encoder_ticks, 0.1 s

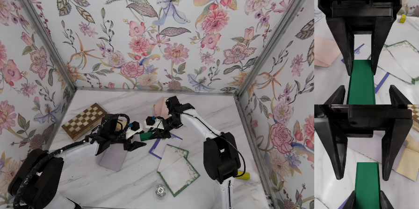R joints 25 122 99 -56 -53 -74, 347 4 129, -22 77 -59, 97 26 -2, 32. L joints -21 95 49 7 48 29, 328 43 126, 22 -88 -43, -97 -25 2, 65. Camera -41 -37 861, 62 2 -78, 5 -100 1
2327,3435,3179,1412,1450,1207,32,1806,3134,2606,2131,2596,2380,65

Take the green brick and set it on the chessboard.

2327,3435,3179,1412,1450,1207,21,1807,3134,2605,2140,2580,2371,64
